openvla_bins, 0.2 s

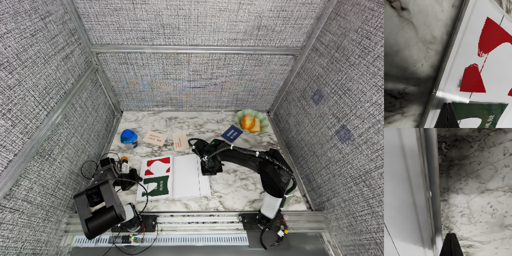R 98 245 849, 3 64 76, 100 -6 1, 0. L -278 277 857, 45 28 85, 74 -64 -19, 0. Camera 868, 2 -64 -77

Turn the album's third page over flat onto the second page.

128 128 128 128 128 128 0 128 128 128 128 128 128 0
